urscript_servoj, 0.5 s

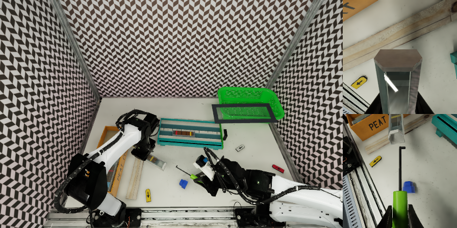R joints 65 53 34 -22 -1 12, 119 -35 157, 29 69 -66, 83 -52 -19, 18. L joints -26 87 68 -70 -2 -87, 240 196 127, 3 3 -100, 87 -50 1, 37. Camera -129 80 883, 63 -1 -77, -1 -100 1
servoj([1.1380, 0.9200, 0.5890, -0.3779, -0.0180, 0.2169]) # right
rq_move(207) # right
servoj([-0.4505, 1.5147, 1.1852, -1.2148, -0.0300, -1.5136]) # left
rq_move(154) # left

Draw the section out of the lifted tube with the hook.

servoj([0.8842, 0.9223, 0.4437, -0.1948, -0.5256, 0.3850]) # right
rq_move(250) # right
rq_move(187) # left
